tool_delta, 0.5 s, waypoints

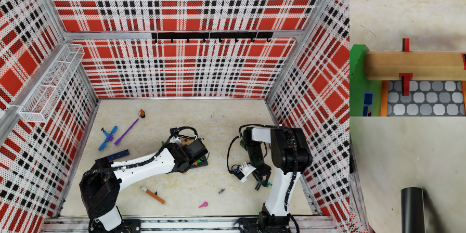R 407 855 305, 28 71 -65, -12 70 71, 30. L 2 735 401, -13 73 67, 98 -2 22, 20. Camera 886, 0 77 64, 100 0 0

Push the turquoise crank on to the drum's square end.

R499506502497499500499 L500500500500500500501
